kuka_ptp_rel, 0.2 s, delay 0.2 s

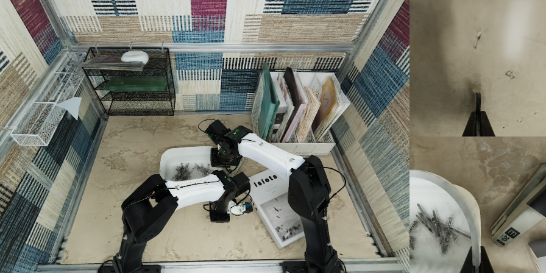R joints 40 120 105 -58 4 40, 371 -11 99, 23 13 -96, 0 -99 -13, 5. L joints -58 113 78 -57 -2 33, 190 6 27, -1 3 -100, -100 2 1, 5. Camera -112 62 886, 62 -2 -78, -2 -100 0

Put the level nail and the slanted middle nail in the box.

R: GRIP(0.0)
L: PTP_REL {A1 0.00, A2 0.41, A3 -0.68, A4 0.87, A5 0.00, A6 0.01}
L: GRIP(0.0)
